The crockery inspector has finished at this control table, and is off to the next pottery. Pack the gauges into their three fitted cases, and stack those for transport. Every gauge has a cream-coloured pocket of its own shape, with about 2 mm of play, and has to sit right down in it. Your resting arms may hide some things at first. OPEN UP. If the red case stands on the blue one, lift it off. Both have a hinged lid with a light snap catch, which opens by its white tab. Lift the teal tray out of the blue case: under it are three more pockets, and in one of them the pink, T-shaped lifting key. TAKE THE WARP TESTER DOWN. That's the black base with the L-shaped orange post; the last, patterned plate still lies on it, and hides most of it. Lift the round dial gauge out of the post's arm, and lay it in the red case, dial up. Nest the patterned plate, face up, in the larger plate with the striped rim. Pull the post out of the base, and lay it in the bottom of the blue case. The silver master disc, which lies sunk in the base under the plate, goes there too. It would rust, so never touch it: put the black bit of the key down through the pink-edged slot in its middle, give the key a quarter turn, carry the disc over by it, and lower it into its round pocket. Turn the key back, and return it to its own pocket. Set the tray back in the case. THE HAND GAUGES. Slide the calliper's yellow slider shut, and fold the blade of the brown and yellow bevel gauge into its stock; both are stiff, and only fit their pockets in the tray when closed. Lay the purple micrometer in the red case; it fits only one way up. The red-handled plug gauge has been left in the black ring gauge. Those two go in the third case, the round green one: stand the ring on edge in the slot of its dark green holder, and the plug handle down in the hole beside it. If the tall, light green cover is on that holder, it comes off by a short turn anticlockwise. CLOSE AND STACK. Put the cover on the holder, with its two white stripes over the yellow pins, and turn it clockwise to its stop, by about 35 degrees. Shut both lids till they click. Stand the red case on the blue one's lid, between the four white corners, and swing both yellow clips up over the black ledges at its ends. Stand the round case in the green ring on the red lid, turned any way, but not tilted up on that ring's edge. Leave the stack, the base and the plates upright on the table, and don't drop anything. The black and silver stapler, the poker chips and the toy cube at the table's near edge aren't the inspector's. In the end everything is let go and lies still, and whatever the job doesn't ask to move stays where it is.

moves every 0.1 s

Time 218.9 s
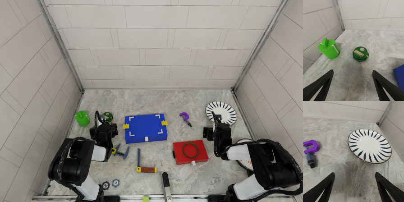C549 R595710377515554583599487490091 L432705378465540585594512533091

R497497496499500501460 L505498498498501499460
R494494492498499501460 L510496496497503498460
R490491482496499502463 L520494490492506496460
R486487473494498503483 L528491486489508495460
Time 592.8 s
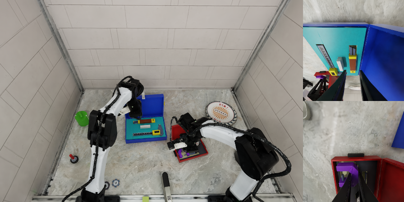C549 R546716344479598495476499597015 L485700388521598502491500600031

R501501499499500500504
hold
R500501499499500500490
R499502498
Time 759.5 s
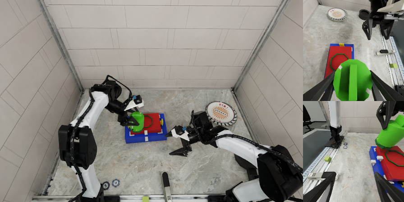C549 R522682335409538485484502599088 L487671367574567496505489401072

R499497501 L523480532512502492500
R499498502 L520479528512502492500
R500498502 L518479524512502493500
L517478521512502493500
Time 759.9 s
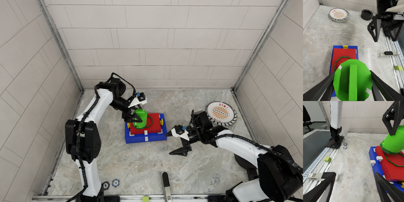C549 R521682336408537485484502599088 L490673372574567496505489401072

L516478519512503492500
L516478518512503492500
L516478518512503492500
L516478518512503492500
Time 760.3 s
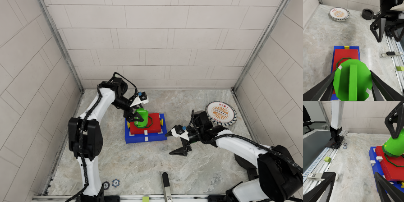C549 R521681336408537485484502599088 L492675375574567496505488401072

L516477518512503492500
L514476516512503492500
L513475513512502492500
L512474511512502492500
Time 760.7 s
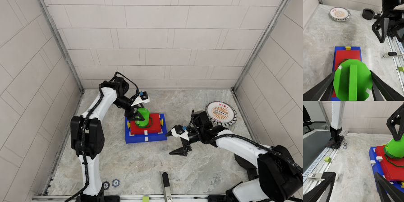C549 R521681336408537485484502599088 L493676376574567495504489401072

L512473511512502492500
L511473510512502492500
L511473510512503492500
L510474509511502492500
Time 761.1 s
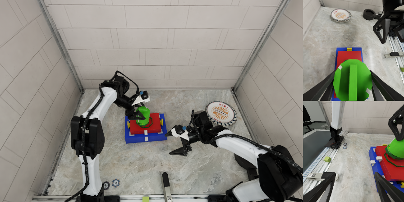C549 R521681336408537485484502599088 L494674378575567498504493400072

L509477506509502493500
L506483501505502494500
L504486498503501496500
L502488498502501497500
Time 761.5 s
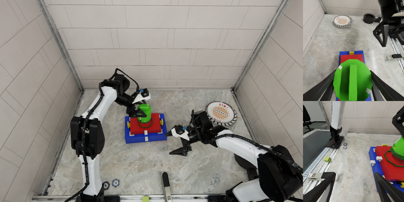C549 R521681336408537485484502599088 L496672380577563500503496400072

L501491498
L500494498
L499498498
hold
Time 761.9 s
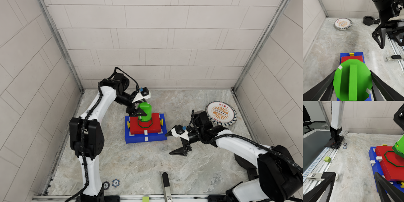C549 R521681336408537485484502599088 L496669379579562501502499400072

L499502499
L499503499
L499503499
L499503499
L499502500
L499502500
L499502500
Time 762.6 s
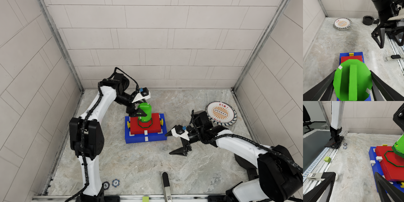C549 R521681336408537485484502599088 L496669379579562500502498400072

L500502501
L500502501
L499502501
L500502501
L500507503502499500500
L501512505503499500500
L501517505
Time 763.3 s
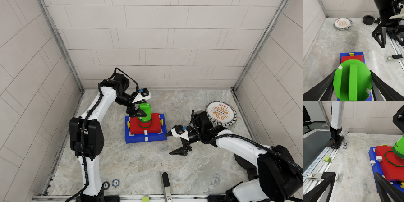C549 R521681336408537485484502599088 L496670379579562501502499400072

L500518503
L500514502
L500512501
L500510500501499500500
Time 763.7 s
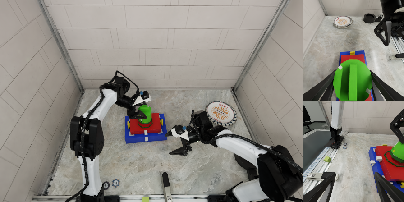C549 R521681336408537485484502599088 L496675380579562501502500400072

L500510498500499500500
L499509497
L499508497499499501500
L500505498
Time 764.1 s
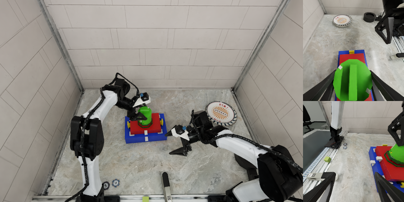C549 R521681336408537485484502599088 L496677379579562501502499400072

L500503499
L500503499
L500503499
L500503498
L500502498
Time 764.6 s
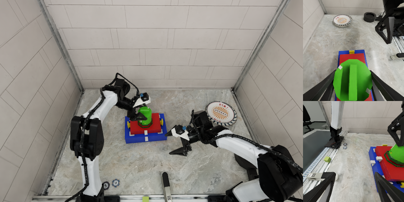C549 R521681336408537485484501599088 L496678379579562501502499400072

L500502498
L500500500
hold
hold
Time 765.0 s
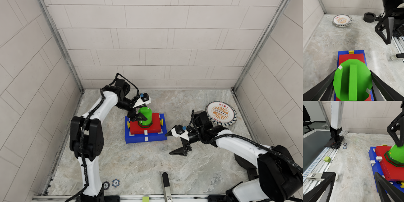C549 R521681336408537485484501599088 L496678379579562501502498400072

L498501501
hold
hold
hold
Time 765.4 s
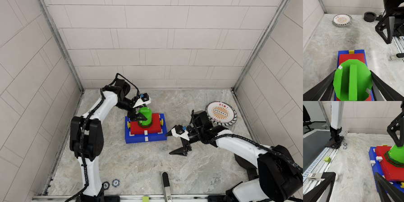C549 R521681336408537485484501599088 L496678379578562501503499400072

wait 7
L500502501501500500500
L500505502
L500508501
L499511501
L499510500
L500506501
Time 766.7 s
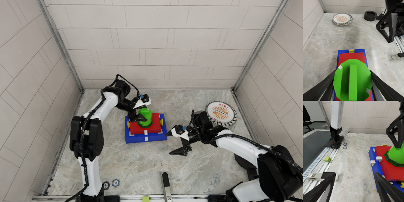C549 R521681336408537485484501599088 L496680379578562501503499400072

L500504500
L500504500
L500504500
L500503500
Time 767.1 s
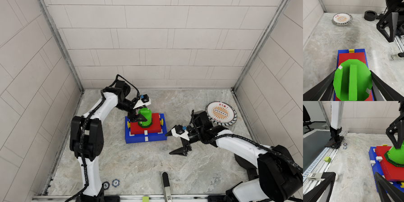C549 R521681336408537485484501599088 L496680379578562501503499400072

L500502500
L500503500
L500503500
L500502499
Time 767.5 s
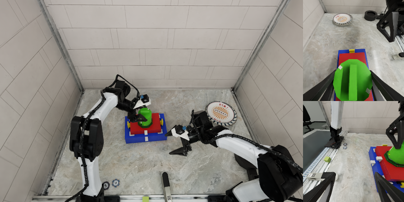C549 R521681336408537485484501599088 L496680379578562502502500400072

L500502500
L500502499
L500502500
L500502500
L500502500
L500502500
L500502500
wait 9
L500502500499500500518
L500501500499500500518
L500502500499500500512
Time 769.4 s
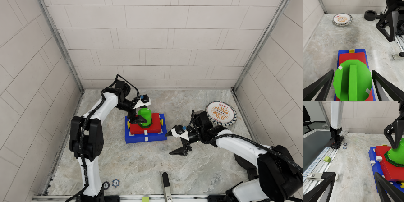C549 R521681336408537485484501599088 L496680379578562502502500400089

hold
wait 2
L496495497497500500500
L491488495496500500500
L487477492496500500500
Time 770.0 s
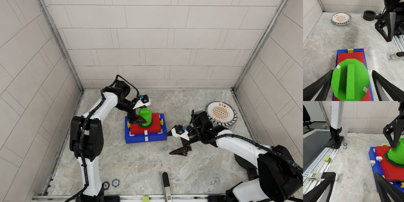C549 R521681336408537485484501599088 L495679378578563500502498400089

L483467491
L483470485500500499500
L485476479502501499500
L488479478503501499500
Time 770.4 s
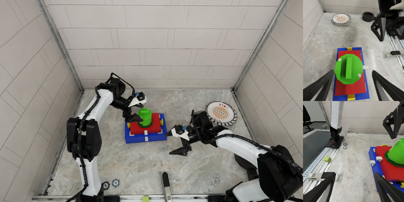C549 R521681336408537485484501599088 L491674376578563500502497400089

L490481478503500499500
L492484481
L493488483
L493489485
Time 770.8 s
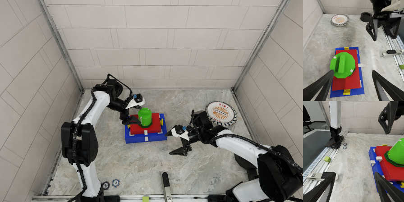C549 R521681336408537485484501599088 L489672371578563500502498400089

L493489486
L493489486
L494489486
L495489487
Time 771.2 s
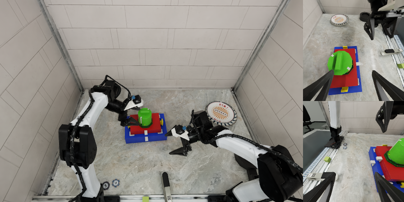C549 R521681336408537485484501599088 L487671369578563500502498400089

L496490490
L497490492
L498491494
L498492494
L498491494
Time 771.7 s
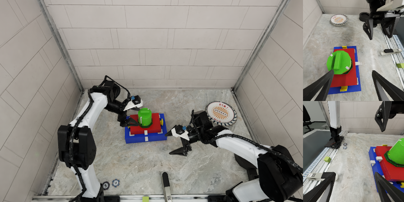C549 R521681336408537485484501599088 L487670368578563500502498400089

L498491494
L499492495
L499495496
L500499498
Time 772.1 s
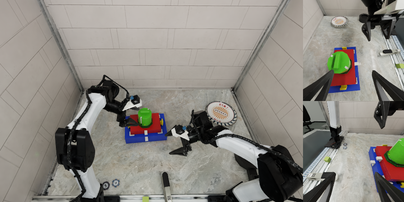C549 R521681336408537485484501599088 L486668367578562501502500400089

hold
hold
hold
hold
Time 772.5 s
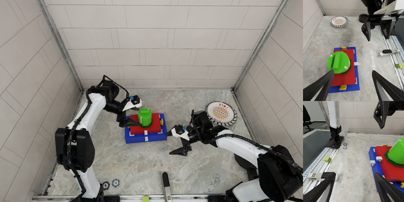C549 R521681336408537485484501599088 L486668366578562501502499400089

hold
hold
hold
hold
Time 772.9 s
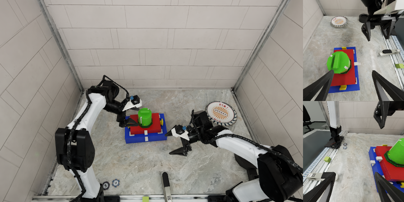C549 R521681336408537485484501599088 L486668366578562501502499400089

hold
hold
hold
hold
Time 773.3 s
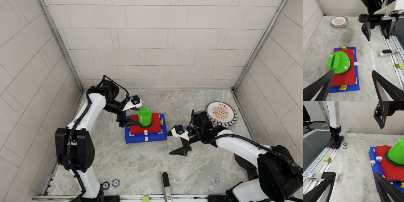C549 R521681336408537485484501599088 L486668366578562501502499400089

done
